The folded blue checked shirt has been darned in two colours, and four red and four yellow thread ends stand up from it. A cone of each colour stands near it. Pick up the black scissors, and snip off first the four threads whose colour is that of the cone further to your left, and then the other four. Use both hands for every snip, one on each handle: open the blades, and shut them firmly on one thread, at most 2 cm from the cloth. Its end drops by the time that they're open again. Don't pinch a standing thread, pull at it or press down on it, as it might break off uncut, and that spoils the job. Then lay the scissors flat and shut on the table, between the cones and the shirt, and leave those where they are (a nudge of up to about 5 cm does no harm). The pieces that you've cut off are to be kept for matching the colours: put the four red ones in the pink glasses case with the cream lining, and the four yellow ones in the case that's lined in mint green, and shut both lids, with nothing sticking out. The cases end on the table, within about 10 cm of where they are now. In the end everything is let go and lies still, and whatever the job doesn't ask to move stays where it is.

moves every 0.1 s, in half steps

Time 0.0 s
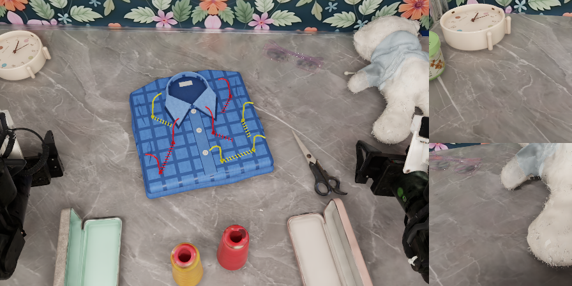C558 R578652341495539592599517498094 L414656346479527594598504520094

R488524482476496495500 L511518489484500498500
R476550464454492492500 L522536479467502495500
R444538453432480481485 L547524465451504493491
R423516451422470470485 L569502459442506489491
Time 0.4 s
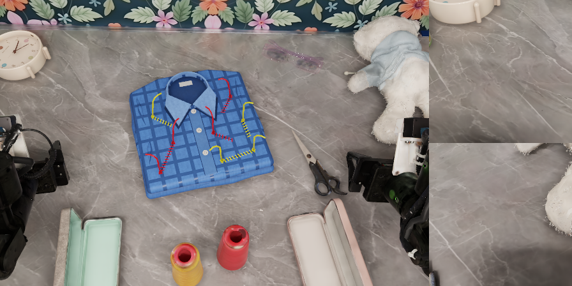C558 R572655339490556583599513503083 L419659343484541590599504516088

R402504464421458466477 L592458464443510487486
R399514467421452461484 L602438462441512486490
R422554474425456463480 L606434457438512488486
R443580481430460465488 L605432454437512489490
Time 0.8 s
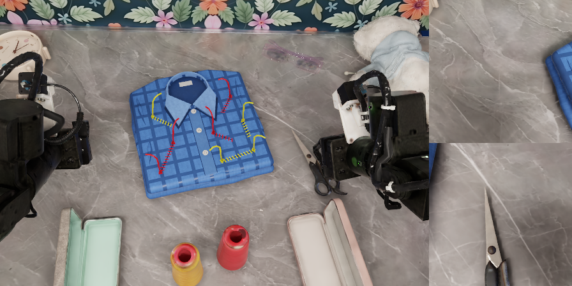C558 R553653342482579558596503526056 L440640343499557582600497503070

R476580484446472474490 L606432453439514490486
R493560491463482480500 L606432453439516490490
R501528492481490488500 L610436454437518489486
R500506496490494492500 L613430456439520490490
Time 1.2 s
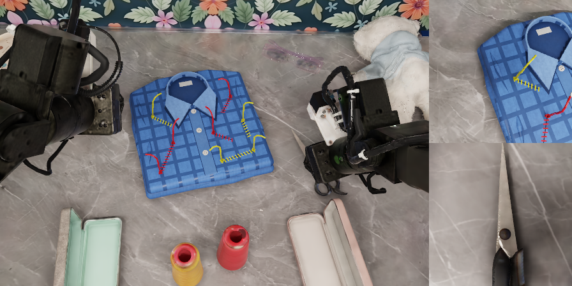C558 R551662341485590541594500534049 L458625343511571570599490494054

R499496497495496496500 L606426468451518488488
R498494499 L597426475459516490493
L569444485473512491494
L548458494483508493500
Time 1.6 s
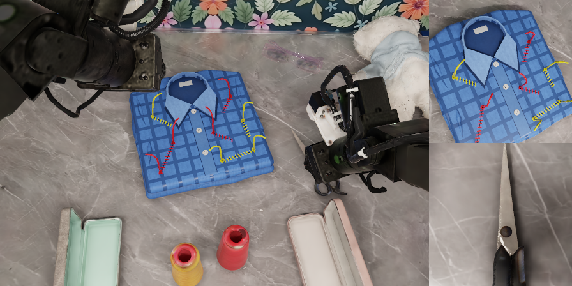C558 R551662341485590540594500534049 L477608344524578557597480486042

L520484489487504499500
L507496488491502501500
R501504498 L501502487493500501500
L500502489
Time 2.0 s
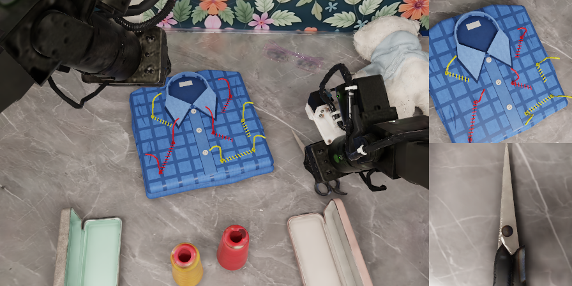C558 R550662341486591539594499535049 L479606344525580554597479485041

L501500492
L500498494
L502496496
L501496498
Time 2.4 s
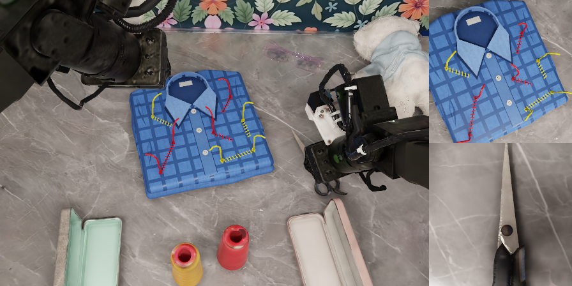C558 R550662341486591539594499535049 L479606343525581553597479486041

hold
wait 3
L505500498
L510500496
L516500493
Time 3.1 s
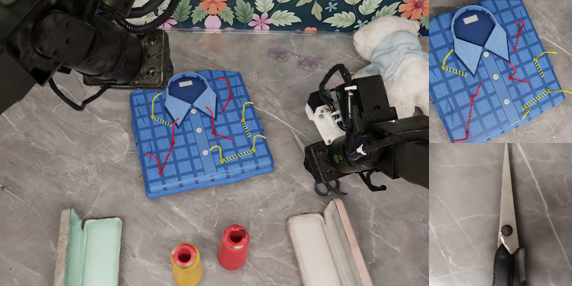C558 R550662341486591539594499535049 L481606342526581552597479485041

L518500492
L510500496
hold
L494498504
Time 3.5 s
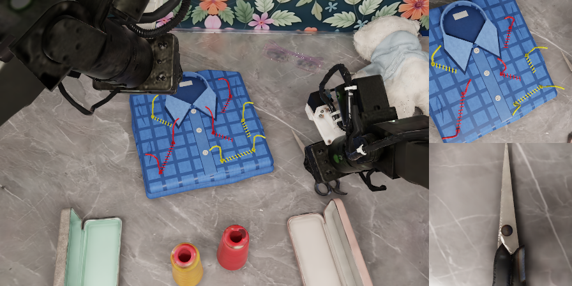C558 R550662341486591539594499535049 L484606340527581551596478484041

L491498505
L491498505
L491498505
L494498504
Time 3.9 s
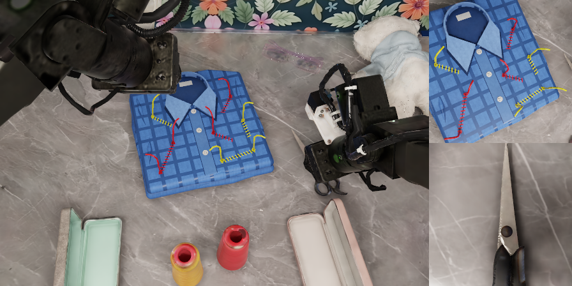C558 R550662341486591539594499535049 L483606341526581552597479485041

L497498503
hold
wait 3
R501504509503498499500
R501510520506496500500
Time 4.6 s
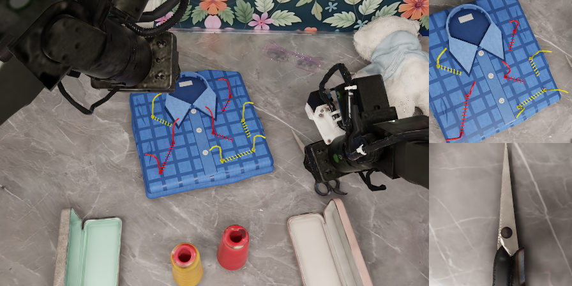C558 R550662341486591539594499535049 L483606341526581553597479485041

R500528530506494500500
R500544537506494500500
R501556529
R505558519500498500500
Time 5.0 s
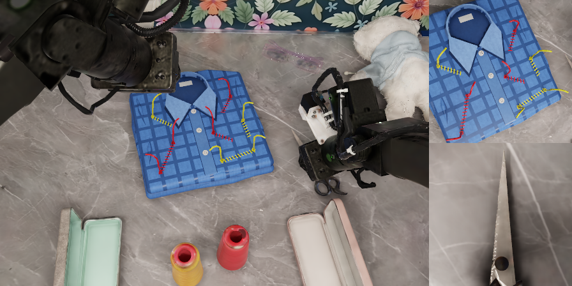C558 R550668345486590540593498538049 L483606341526581553597479485041

R507546505
R507540492496498500500
R508528486
R507520488
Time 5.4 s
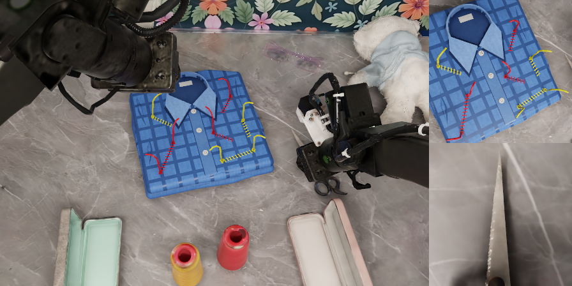C558 R550672347485590541592497538049 L483606341526581553597479485041

R508518486
R507518483494500500500
R507520483494500500500
R507520483493500501500
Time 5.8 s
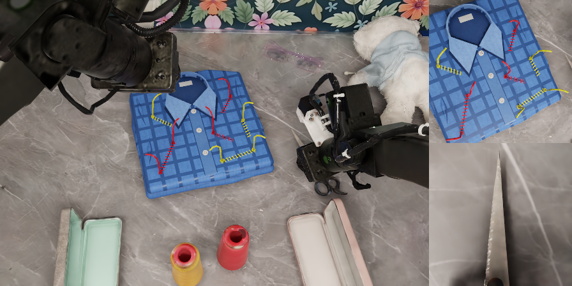C558 R550673348485590541592497539049 L483606341526581553597479485041

R506518485494500500460
R504510491496500500460
R504510491496500500471
R505510489496500498475
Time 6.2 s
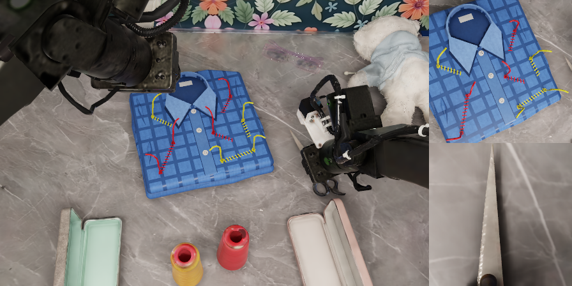C558 R550673347485590541592498539026 L483606341526581553597479485041

R505510489496500498475
R505510489496500498475
R507504483492502499490 L503492497503494486500
R507500477490502498490 L507484492506486474500
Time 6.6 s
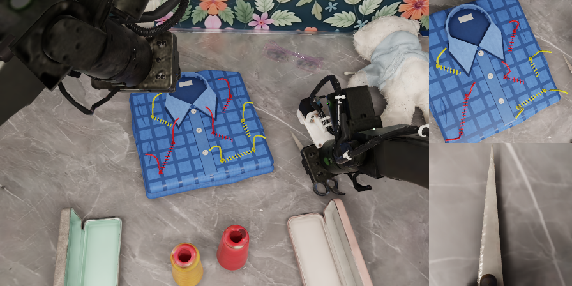C558 R550673347485590541592498539026 L483607341526581553597478487041

R505480466482504497490 L504476469510472450500
R503458456476508495490 L500458446514460430500
R495420448473514493490 L501440423522446410500
R486384451473520491490 L511424416528436395500
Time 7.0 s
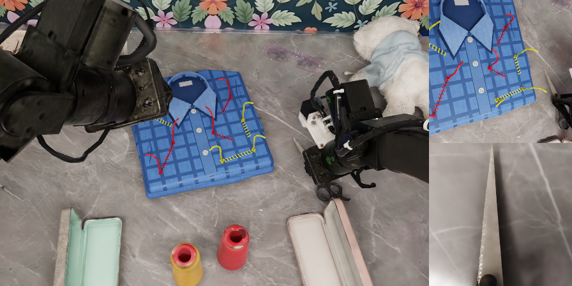C558 R550670342488595530593500536026 L482607330535572561588453505041

R469346466482524491490 L530436426529432387500
R460324477489528491490 L544450447529428382500
R444338479490530492490 L557476476526430379500
R434360477490532494490 L561494493523432375500
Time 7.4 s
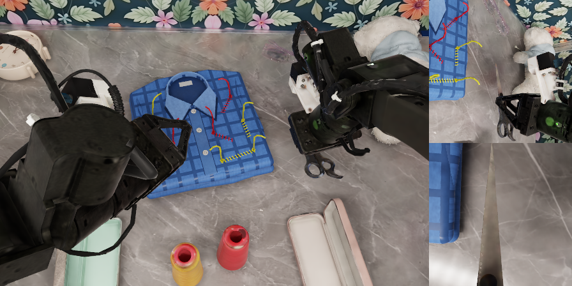C558 R540645343492595529596500528026 L491608316544546577554418518041

R409406474488530493490 L557524508521434381500
R393450471484530491490 L553540513520436383500
R388482472484524491490 L547562513515446407500
R395488476488520493490 L537572509511456427500
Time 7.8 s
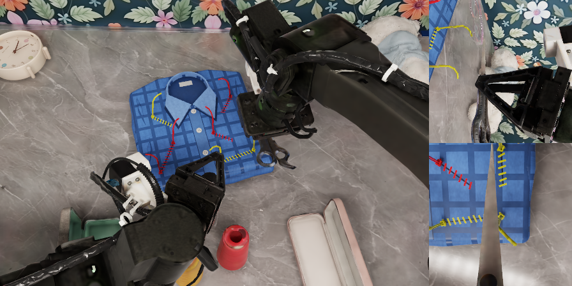C558 R519638341495597523598500522026 L503625316537527589515404523041

R425480489497514497490 L524548505508468449500
R446474500503510499490 L514534502505480466500
R478474500505508498490 L499506502505486476500
R496476500505508498490 L491496501504490484500
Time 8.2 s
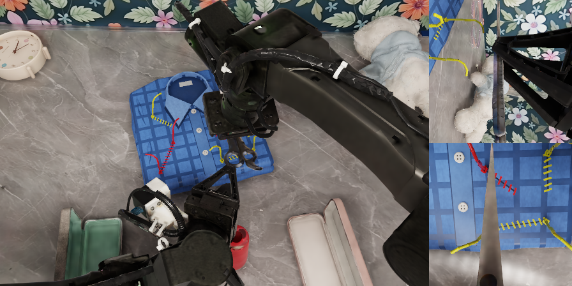C558 R509638341495598522598500519026 L507632317531520593499402522041

R506480500504508495490 L487494499504494491500
R504480502505506498490 L488498497502496494500
R501480503505504498490 L488502497
R501480503505502498490 L489504495
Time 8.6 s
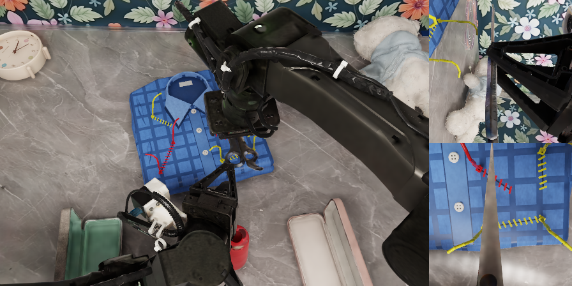C558 R509637341497598522599499517026 L506631317530519593496402521041

R499482502 L491504496
R498488499 L494500498
R501496498 L496498498
L498496499
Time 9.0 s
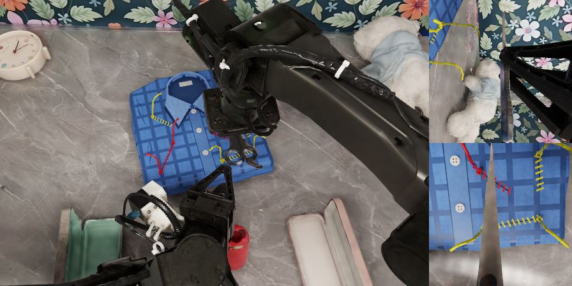C558 R509635341498597523599498517026 L505632316530518594496402520041

hold
hold
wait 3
L501498509500498500500
L503498519502496501500
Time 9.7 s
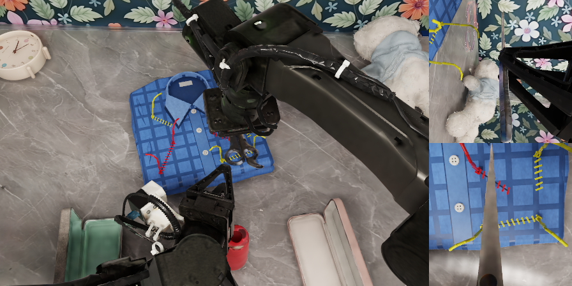C558 R509635341498597523599498517026 L505631316530518594495402520041

L510498532
L521500543
L525504556501496503500
L527508556
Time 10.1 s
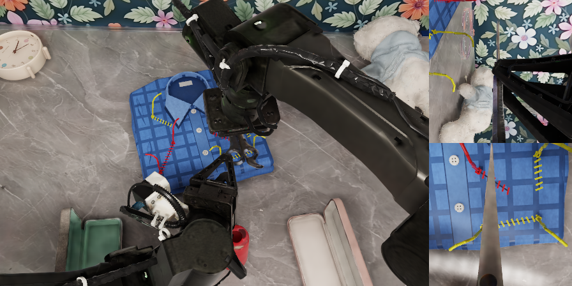C558 R509635341498597523599498517026 L506631322526517595494402520041

L523508544501500503500
L519508532
L516504519
L515502515
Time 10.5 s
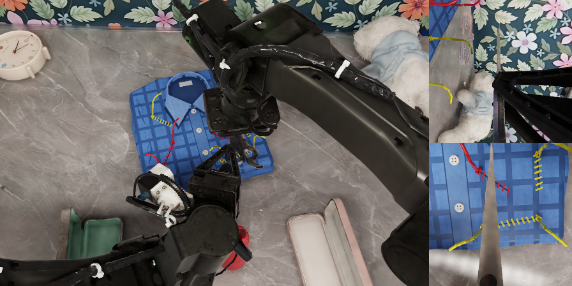C558 R509635341498597523599498517026 L507632325525517595494402519041

L514502512
L515502511
L515502511499504502483
L515504511498504504483
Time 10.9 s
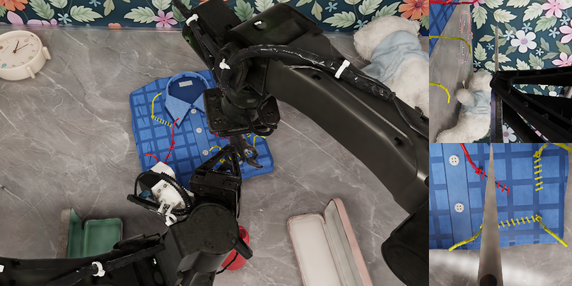C558 R509635341498597523599498517026 L508632326526517595493402519029

L511504509498502504491
L507506505
L502508501
L500508500
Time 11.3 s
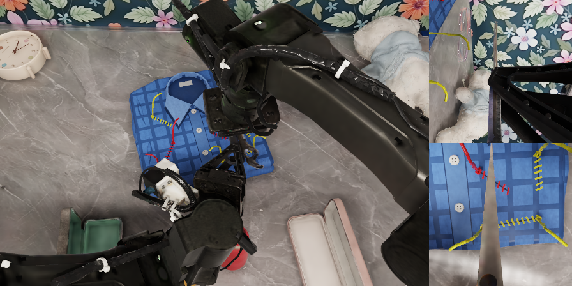C558 R509635341498597523599498517026 L509632327526517595494402519025

L498504499499500502476
L498504499499500502476
L498502499500500500491
L498500499500500500493
L498500499500500500493
L498500499500500500493
R500500500500500500521
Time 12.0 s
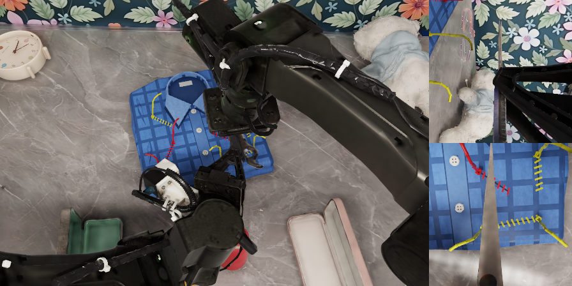C558 R509635341498597524599498517026 L509633327527518595495402520008

R500500500500500500521
R500500500500500500519
hold
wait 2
R500486504507490499500
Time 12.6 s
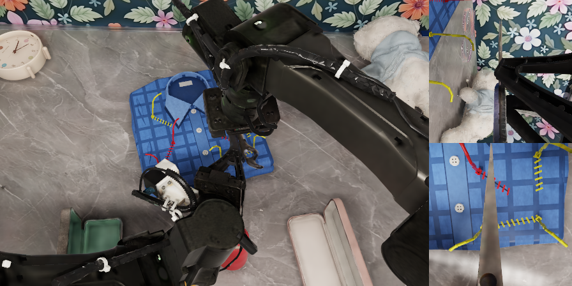C558 R509635341498597524599498517046 L509633327527518595496402520008

R498470510517478496500
R491438527542456498500
R483404543566436501500
R493382543591418499500
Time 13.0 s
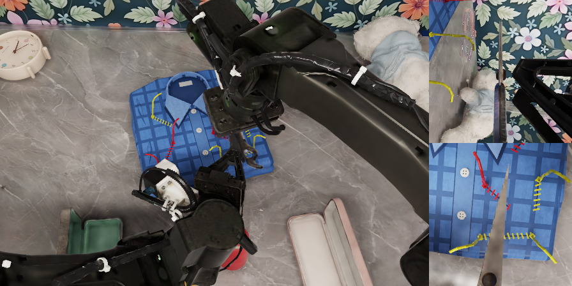C558 R509630343492593537593493536046 L509633327527518595496402520008

R501372546611408498500
R513398527616402496500
R513416516618400497500 L500496500
R517432505616398496500 L499496502
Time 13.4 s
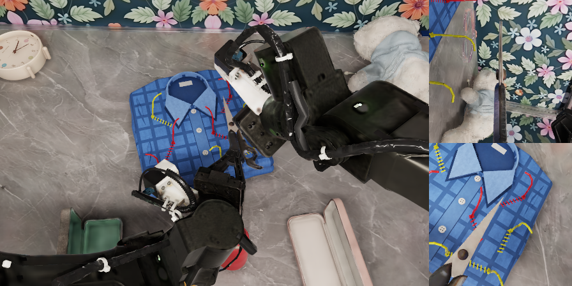C558 R515622340473573563572472564046 L509633327526519595496402520008

R512434492618394497500 L500496500
R504436476622390498500
R500438459624388499500
R493452443624390497500
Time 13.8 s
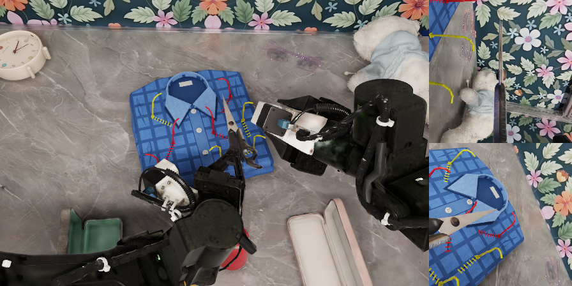C558 R524623336439539569534435568046 L509633327526518595496402520008

R488466428625390495500
R491488423617396494500
R497508423609402493500
R494522446585424492500
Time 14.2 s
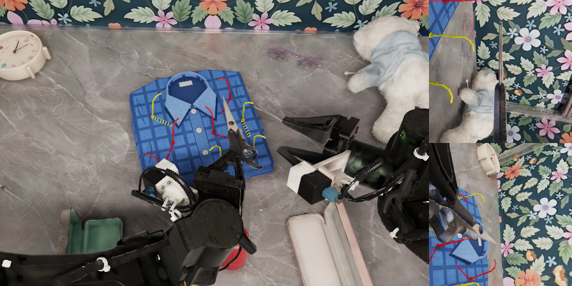C558 R527628330413514548508409541046 L509633327526518595496402520008

R489528463567442495500
R465518475548458498500
R449516483533468498500
R439506490522478500495
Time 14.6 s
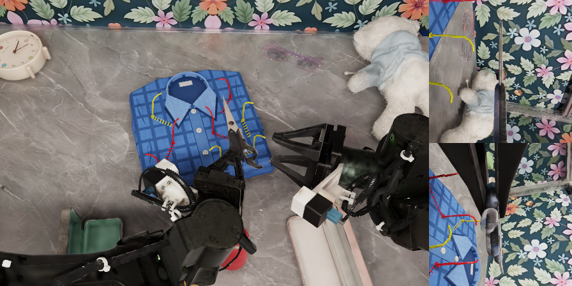C558 R523633327405509531499403525045 L509633327526518595496402520008

R438498498513486501495
R454498503508494501500
R469500502504498502500
R484502502
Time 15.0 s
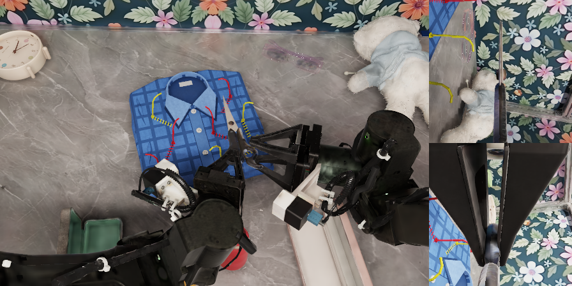C558 R516633327404507525498402521042 L509633327526518595496402520008

R492502503
R497500503
R497502503
R497502501500500500483
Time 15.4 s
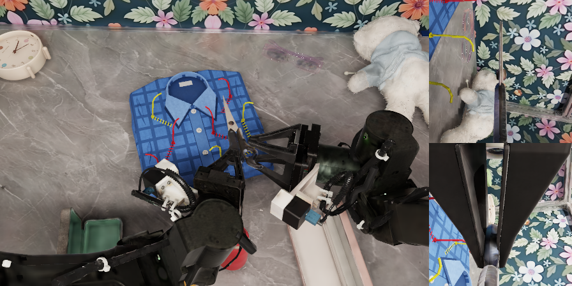C558 R515633327404507526498402520038 L509633327526518595496402520008

R497502501500500500483
R496502500500500500491
hold
hold
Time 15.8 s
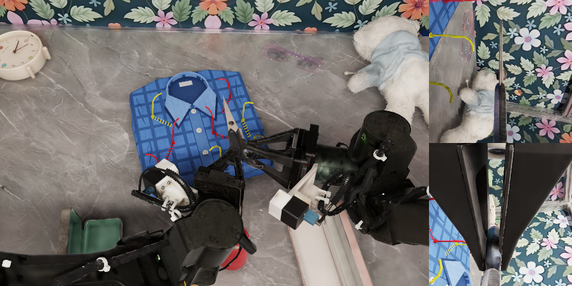C558 R515633327404507526498402520025 L509633327526518595496402520008

hold
R502498501500500500475
R502498501500500500475
R500500500500500500492
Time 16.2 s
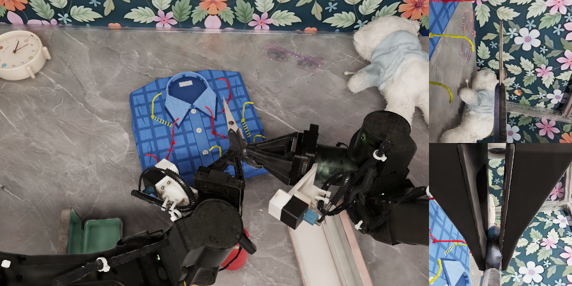C558 R515633327404507526498402520008 L509633327526518595496402520008

R500500500500500500494
R502500501500500500493
R500500500500500500493
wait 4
R504500491491504501493 L500508489492510503493
R509500482482508501493 L501516477484520507493
R515496469466518503493 L505520450468544509493
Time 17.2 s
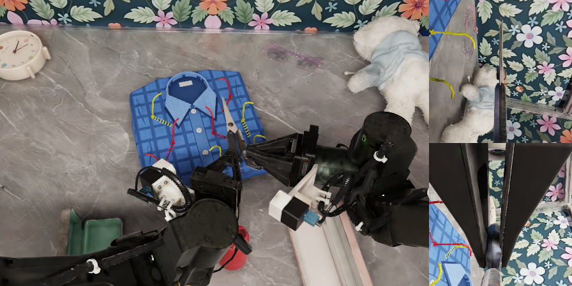C558 R515633325404507526499403523008 L508632325531521593496403523008

R521494459455526505493 L509526430456562512493
R525488454447534508493 L514508417449578507493
R528486453443538511493 L521496411445588503493
R523492470446542515493 L519504421445592501493
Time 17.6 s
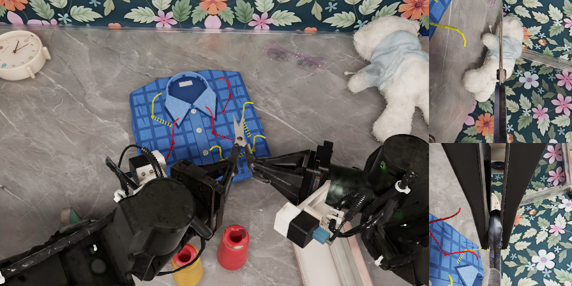C558 R517627316406508534507408539008 L507626317558534574504408540008

R519498491449544518493 L519510432446596500493
R507510509457540521493 L505528466451590497493
R499514519464538524493 L495536485455588494493
R496524524474530522493 L492548514463570496493
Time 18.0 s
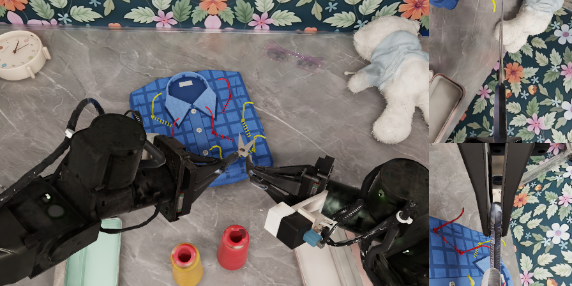C558 R516628315412509546520418554008 L502627319579545542517419556008

R495530528481522520493 L493556538468552498493
R504534532488516514493 L504554543479534498493
R511534531495510511493 L509550547487522499493
R517532527500506506493 L515542538494514500493
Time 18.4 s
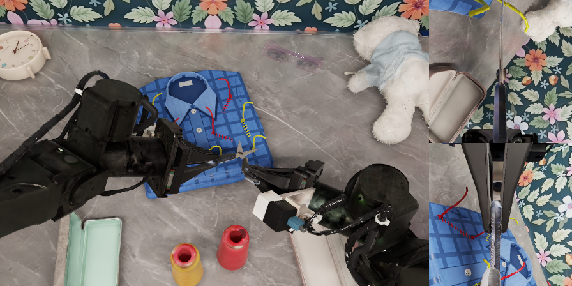C558 R515637321416512552528426561008 L501637327584549525525426563008

R518530525500502504493 L515536537498508499493
R518524518501502503493 L513526527
R516520513500502500493 L509520521498504499493
R512512507 L507512516
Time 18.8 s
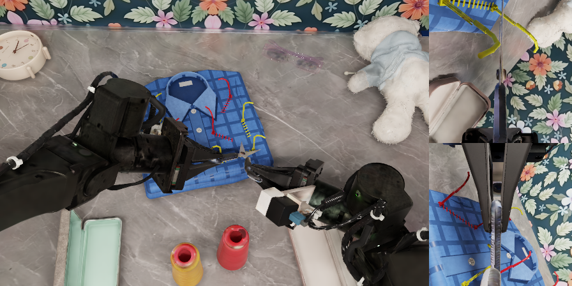C558 R517641323415511552528427562008 L503641330584549523526427563008

R509506504 L505506513
R507504503 L504504512
R507504503 L504504512
R507504503 L504504512
R507504503 L504504512
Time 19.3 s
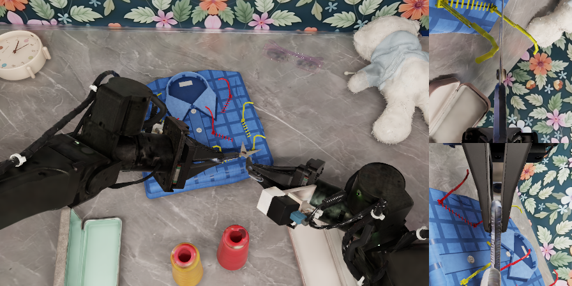C558 R517642324416511553529427562008 L503641330584549522526427563008

R506504500 L501504509
R503502499 L500502506
L498502504
R501504498 L498504504
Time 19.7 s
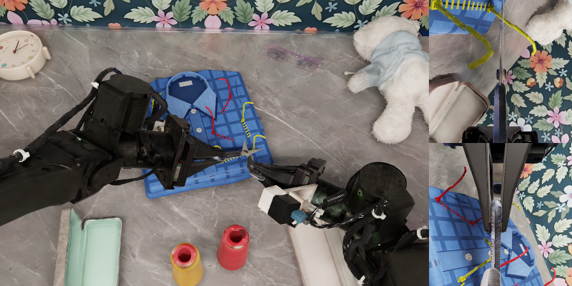C558 R518642324416511553529427561008 L504641331585549521526427563008

R502504496 L497504503
R502504496 L497504501
R502504496 L497502501
R502504496 L497502501
R501504498
hold
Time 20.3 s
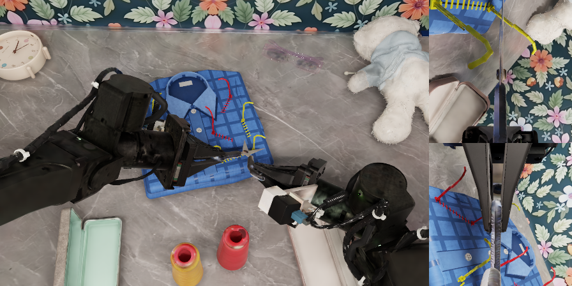C558 R518642324416511553529426561008 L504641331585549521526427563008

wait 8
R500518500489514489493 L500508496503486510493
R499532502483528478493 L499514491503474519493
R497526503481534473493 L502512486507468525493
R493514501484534472493 L501504481507466525493
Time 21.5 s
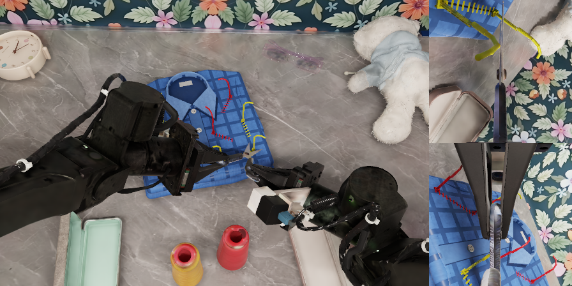C558 R516642324423518561530426560008 L506642329579554528527427562008

R492510503486528477493 L502496486507470520493
R490504504488522482493 L504490491507474516493
R486496503492514488493 L506488490504482510493
R481488499495508491493 L511486485504488506493
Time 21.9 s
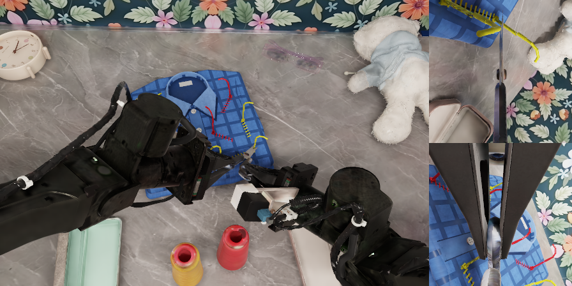C558 R514642324430525567530426560008 L507641328572558538527426562008

R486488498495504496493 L508486486501492503493
R488490497 L506486490
R488490497 L503488493502494501493
R488490497 L503488493502494501493
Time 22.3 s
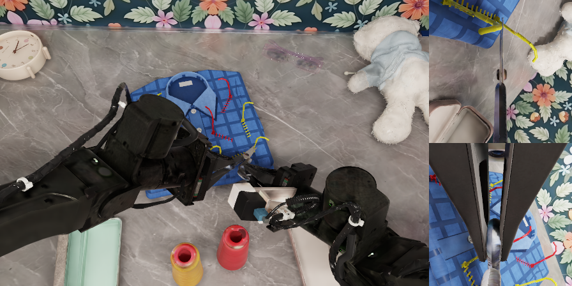C558 R514642324432527568530426560008 L507641327571559539527427562008

R493496497499496502493 L498496495500498500493
R497502497498492504493 L493506497497502497493
R500502496500488504493 L492508499495506496493
R499502493501486507493 L494510493494510493493
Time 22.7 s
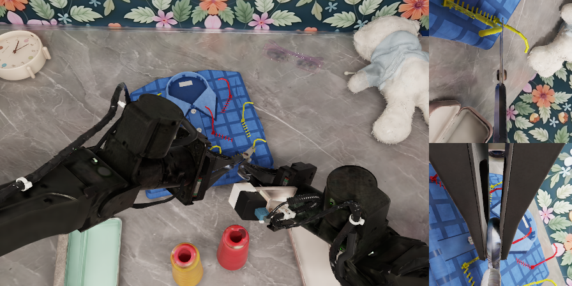C558 R514642324431527567530426560008 L507641328571559539527427563008

R499500491503486508493 L497510492495512491493
R500498489504484510493 L497510490495516491493
R500490485509478515493 L500508489495522487493
R501482483514472519493 L500508489492528482493
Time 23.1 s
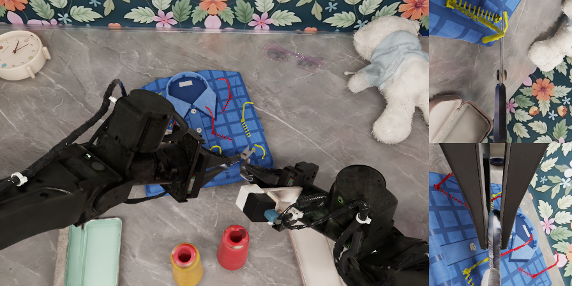C558 R514642323426523563529427561008 L506641328574558535527427564008

R511500489508478516493 L496506500493528480493
R521518496503482514493 L493506512495524481493
R511510485501486509493 L490500498495518485493
R500502474496490505493 L487496484495514491493
